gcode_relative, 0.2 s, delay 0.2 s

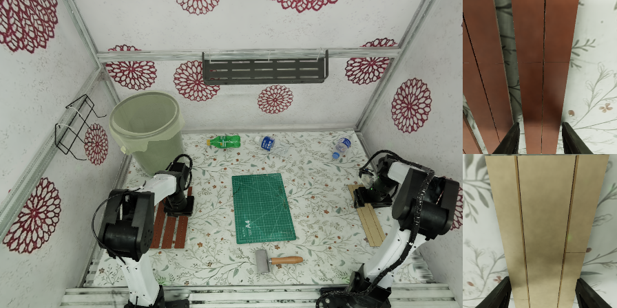R 308 -476 13, 1 0 -100, -7 -100 0, 67. L 325 241 17, 1 0 -100, -8 -100 0, 43. Camera -104 68 878, 64 -3 -77, -7 -100 -2

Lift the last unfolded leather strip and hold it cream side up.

T1 G91 G1 X-0.3 Y1.5 Z15.1 A0.1 B-0.2 C0.1 S61.3
T2 G91 G1 X-1.4 Y-0.5 Z19.5 A-1.9 B-0.3 C0.0 S42.4
